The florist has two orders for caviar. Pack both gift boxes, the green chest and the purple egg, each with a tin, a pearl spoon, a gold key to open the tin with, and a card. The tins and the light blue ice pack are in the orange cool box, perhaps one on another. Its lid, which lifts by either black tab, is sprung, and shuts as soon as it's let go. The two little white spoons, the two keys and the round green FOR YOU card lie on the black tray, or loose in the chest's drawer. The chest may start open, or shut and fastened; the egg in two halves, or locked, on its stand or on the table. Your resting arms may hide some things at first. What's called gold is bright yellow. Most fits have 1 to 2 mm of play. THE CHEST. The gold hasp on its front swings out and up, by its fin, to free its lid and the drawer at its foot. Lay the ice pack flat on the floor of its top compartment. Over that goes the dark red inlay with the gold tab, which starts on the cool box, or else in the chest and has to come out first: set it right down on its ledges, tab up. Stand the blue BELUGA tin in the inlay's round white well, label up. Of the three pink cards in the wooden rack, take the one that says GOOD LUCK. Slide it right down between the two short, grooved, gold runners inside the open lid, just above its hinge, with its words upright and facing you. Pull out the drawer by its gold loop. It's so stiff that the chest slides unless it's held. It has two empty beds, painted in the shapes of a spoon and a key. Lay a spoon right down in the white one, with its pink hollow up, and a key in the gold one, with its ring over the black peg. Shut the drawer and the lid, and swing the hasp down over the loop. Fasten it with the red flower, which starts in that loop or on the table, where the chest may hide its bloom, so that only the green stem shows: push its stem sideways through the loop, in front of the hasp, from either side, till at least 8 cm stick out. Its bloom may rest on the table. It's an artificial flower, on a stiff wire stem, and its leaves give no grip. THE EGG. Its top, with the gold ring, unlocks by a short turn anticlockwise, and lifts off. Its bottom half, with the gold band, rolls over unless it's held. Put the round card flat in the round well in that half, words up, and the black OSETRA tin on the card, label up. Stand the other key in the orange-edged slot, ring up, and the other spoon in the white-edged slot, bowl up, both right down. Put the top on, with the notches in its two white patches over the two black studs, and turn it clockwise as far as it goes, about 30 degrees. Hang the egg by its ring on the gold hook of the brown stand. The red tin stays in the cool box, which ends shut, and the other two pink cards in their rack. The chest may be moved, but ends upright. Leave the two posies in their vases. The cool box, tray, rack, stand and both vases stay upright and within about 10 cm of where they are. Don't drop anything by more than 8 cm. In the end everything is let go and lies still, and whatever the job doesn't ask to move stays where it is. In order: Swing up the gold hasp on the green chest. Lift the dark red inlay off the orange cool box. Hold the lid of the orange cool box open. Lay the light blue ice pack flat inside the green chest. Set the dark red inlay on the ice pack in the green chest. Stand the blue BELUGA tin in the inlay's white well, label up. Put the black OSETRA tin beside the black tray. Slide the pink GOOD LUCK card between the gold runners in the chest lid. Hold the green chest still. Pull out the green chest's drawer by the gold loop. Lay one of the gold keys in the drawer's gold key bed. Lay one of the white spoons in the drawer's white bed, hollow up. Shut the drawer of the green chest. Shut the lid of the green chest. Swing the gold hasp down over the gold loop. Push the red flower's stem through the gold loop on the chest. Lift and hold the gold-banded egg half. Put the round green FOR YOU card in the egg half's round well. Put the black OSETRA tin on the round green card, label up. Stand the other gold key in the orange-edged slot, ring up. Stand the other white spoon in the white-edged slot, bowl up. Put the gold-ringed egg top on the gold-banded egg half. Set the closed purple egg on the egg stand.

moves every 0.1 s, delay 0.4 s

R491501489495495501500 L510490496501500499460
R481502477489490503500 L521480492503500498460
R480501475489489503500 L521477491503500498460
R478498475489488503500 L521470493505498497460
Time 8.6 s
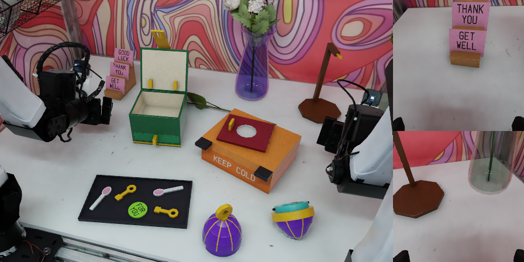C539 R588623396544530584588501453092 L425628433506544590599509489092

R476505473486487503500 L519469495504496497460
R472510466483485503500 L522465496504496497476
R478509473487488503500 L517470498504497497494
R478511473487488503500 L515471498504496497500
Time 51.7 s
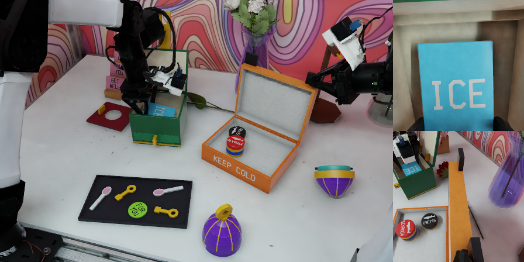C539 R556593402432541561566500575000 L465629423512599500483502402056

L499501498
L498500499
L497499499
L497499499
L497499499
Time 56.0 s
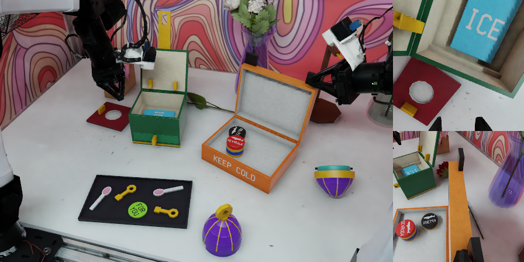C539 R556593402432541561566500575000 L447617423516598511533505406026

L485506523511473487500
L484507522511473487500
L482507523512473487500
L483507523512475488500
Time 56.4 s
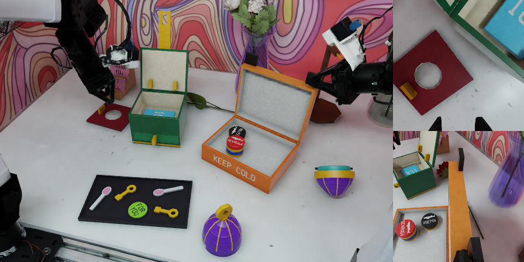C539 R556593402432541561566500575000 L438621425518596520557506418026

L486505522512478489500
L489503522511481491500
L495498520510487493500
L495497518510489494500
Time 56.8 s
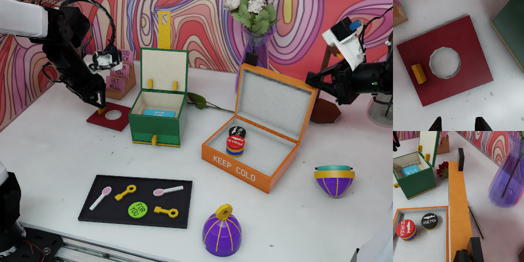C539 R556593402432541561566500575000 L430627426518594529579504438026

L495498516509490495500
L493501514508490495500
L492500514508490495500
L493500514508491495500
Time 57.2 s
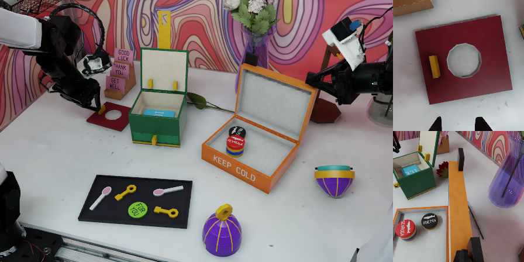C539 R556593402432541561566500575000 L428629428518592534585503448026

L493500513508491496500
L494499513508492496500
L496496513508494497500
L497494513508496497500
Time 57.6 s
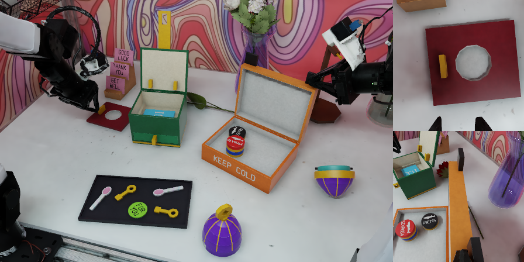C539 R556593402432541561566500575000 L425631428517592536589501455026

L499493512508497498500
L499494511507498498500
L499494510507498498500
L499494510507498498500
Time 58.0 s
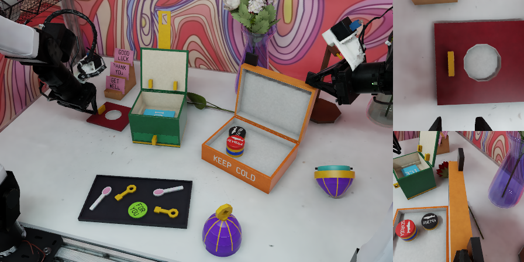C539 R556593402432541561566500575000 L424633429516591538592500460026

L499495509506499498500
L500495509505499498500
L501496506503500499500
L502498503
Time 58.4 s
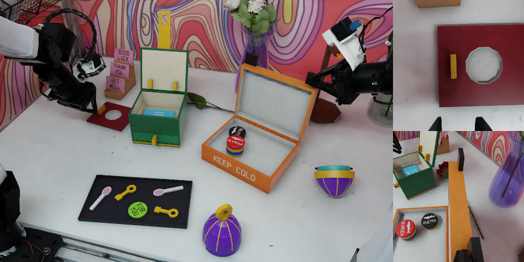C539 R556593402432541561566500575000 L424632430516590540592501461026

hold
hold
L502500499
hold
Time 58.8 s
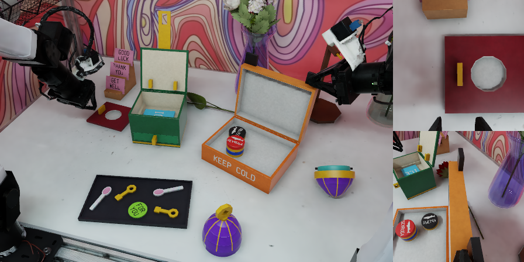C539 R556593402432541561566500575000 L423631432516588544593502462026

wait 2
L505505510
L508509518500500499500
L510510523
L509514522
L509514518
L507513515
L506512513
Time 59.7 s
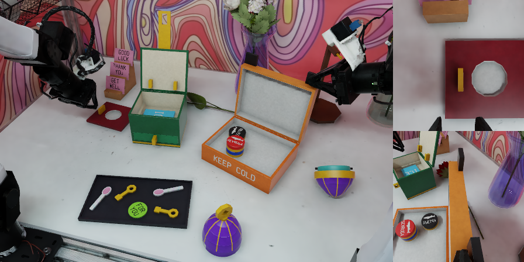C539 R556593402432541561566500575000 L424633435517588544593501463026

L505510512
L505508512
L505509511
L505510511
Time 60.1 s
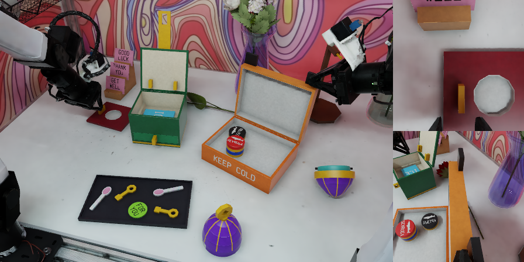C539 R556593402432541561566500575000 L425637438517588544593500463026

L505508509
L504508508
L504508508
L504507508
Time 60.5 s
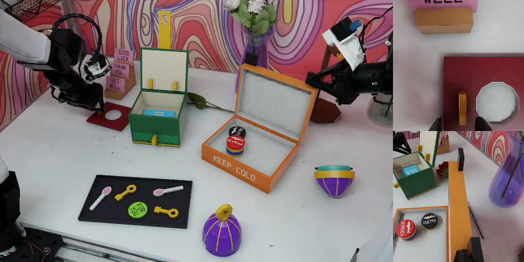C539 R556593402432541561566500575000 L426638439518588544593500463026

L504507506
L503506505
L503505505
L503505505
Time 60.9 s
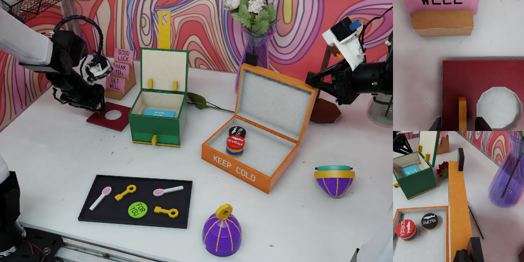C539 R556593402432541561566500575000 L426640440518588545593500463026

L503505505
L502504504
L500502503
L499500502
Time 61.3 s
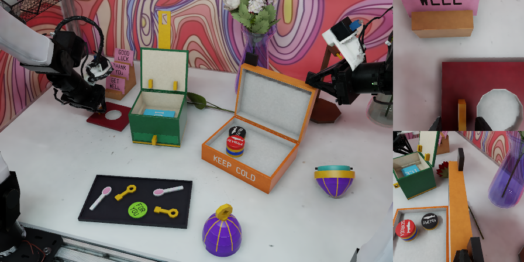C539 R556593402432541561566500575000 L427640440518588545593500463026

hold
hold
hold
hold
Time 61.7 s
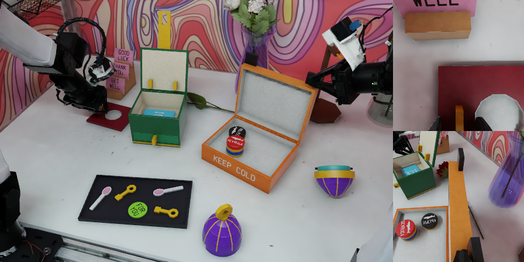C539 R556593402432541561566500575000 L427641441518588544593500462026

L500501500499500500474
L500501500499501500474
L500501499499501500491
L500501498499501500495
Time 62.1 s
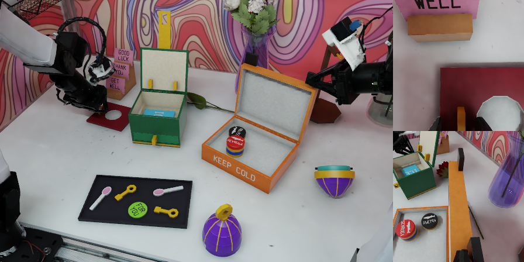C539 R556593402432541561566500575000 L427641441517588545593501462018

L500501497499500500495
L500501497499500500495
L500501497
L500501497
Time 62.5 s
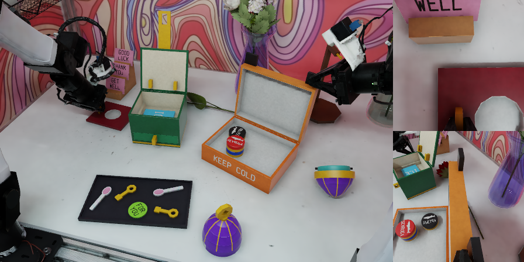C539 R556593402432541561566500575000 L427641442517588545593501462006

L500501498
L500500498
L500501497
L500501498
L500501498
L500500498
L500500498
L500501498
L500501498
L500501498
L500501498
L500500498
L500500498
hold
L500491498
L499481496498500500495
L500472497
L501464501
L492457500505498498495
L484455495507496496495
L484448484506493495495
L485445476504490494495
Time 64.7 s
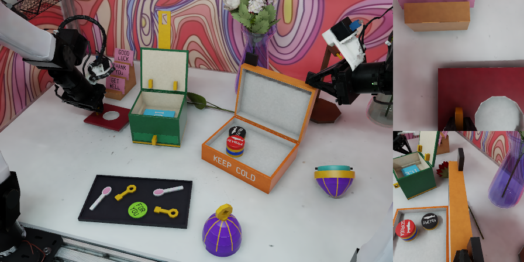C539 R556593402432541561566500575000 L427638438516591538593499462006

L505449469501490495495
L522453467499490495495
L533465473498491496495
L537471481499491497495
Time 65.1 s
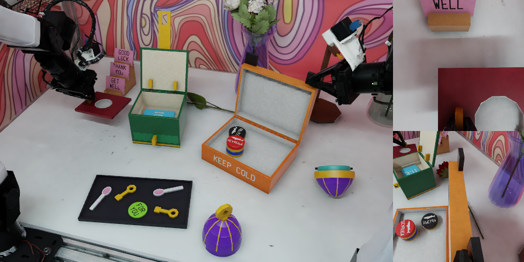C539 R556593402432541561566500575000 L423623434517589542594498467006

L531476489500490498495
L531481494501489499495
L534484498502489499495
L537487500502490498495
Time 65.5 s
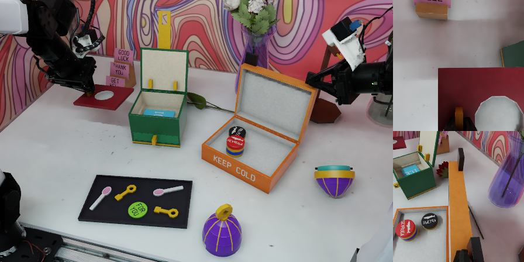C539 R556593402432541561566500575000 L433613421519591538595492471006

L535495506501490499495
L530500511501490499495
L525502514502490500495
L519500514503491499495
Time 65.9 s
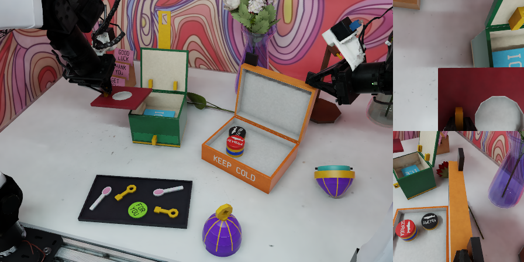C539 R556593402432541561566500575000 L445610415517592535596492475006

L516498516504493499495
L514497518504493499495
L513498519505494499495
L512498518505495499495
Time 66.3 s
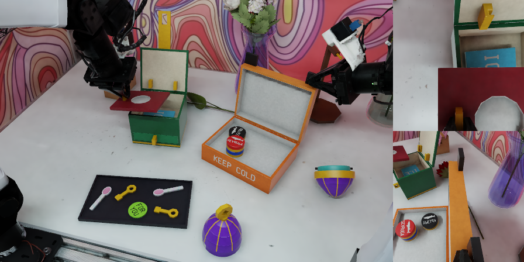C539 R556593402432541561566500575000 L454612414514594531598492480006

L511498516505496499495
L512497518505496498495
L512497517505497498495
L511497517505497499495
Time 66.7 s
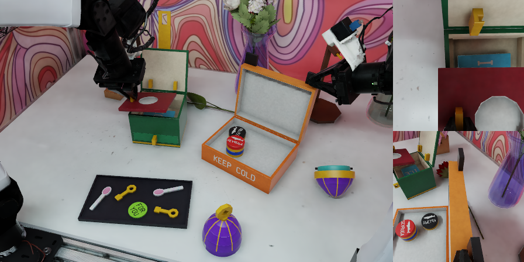C539 R556593402432541561566500575000 L457614415512595529598493484006

L509496515505497499495
L507495515506497498495
L505494514506498498495
L504494514506498499495
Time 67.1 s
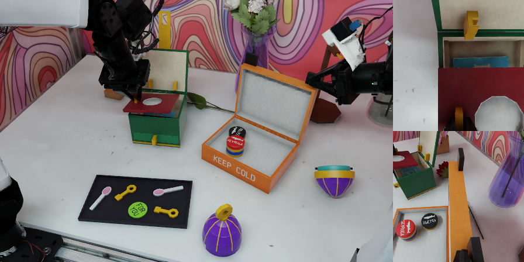C539 R556593402432541561566500575000 L459615416511595529599493485006

L504494514506498499495
L504494514506498498495
L505495513505498498495
L504496510504499498495
